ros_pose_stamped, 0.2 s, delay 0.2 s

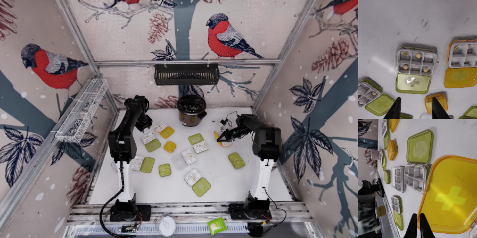R 384 -205 75, -11 82 -56, 29 -51 -81, 3. L 446 269 121, 4 -1 -100, 65 -76 3, 36. Camera -118 50 887, 65 0 -76, -1 -100 -1
right_pose: {position: {x: 0.3838, y: -0.2048, z: 0.0750}, orientation: {x: -0.869, y: -0.156, z: -0.021, w: 0.469}}
right_gripper: {position: 0.0030}
left_pose: {position: {x: 0.4458, y: 0.2692, z: 0.1208}, orientation: {x: 0.938, y: 0.345, z: 0.016, w: 0.012}}
left_gripper: {position: 0.0362}

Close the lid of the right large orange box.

right_pose: {position: {x: 0.3799, y: -0.2018, z: 0.0768}, orientation: {x: -0.851, y: -0.146, z: -0.020, w: 0.504}}
right_gripper: {position: 0.0000}
left_pose: {position: {x: 0.4458, y: 0.2692, z: 0.1207}, orientation: {x: 0.938, y: 0.345, z: 0.016, w: 0.012}}
left_gripper: {position: 0.0356}
